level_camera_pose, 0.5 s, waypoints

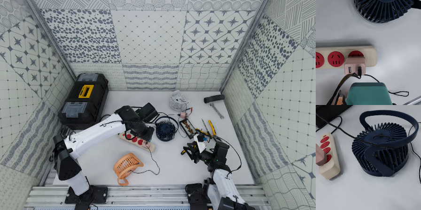R 168 784 323, -73 33 60, 69 33 65, 35. L -56 690 343, 19 97 16, 89 -10 -44, 40. Camera 884, 0 78 62, 100 0 0
R542696331427533560569533565035 L486673336519597516589490456040

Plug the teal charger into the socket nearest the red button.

L482671337515596522591495459000
